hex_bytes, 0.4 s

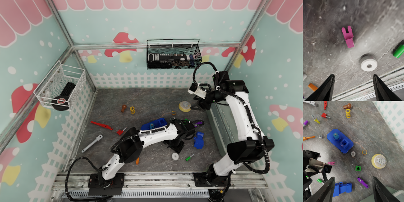R 245 583 454, -54 79 29, 42 -5 91, 63. L 130 809 283, -1 100 -1, 78 0 -62, 66. Camera 883, 0 78 63, 100 0 0

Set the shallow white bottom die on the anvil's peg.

8068007FC80080080050D78590B8487E18078974AA
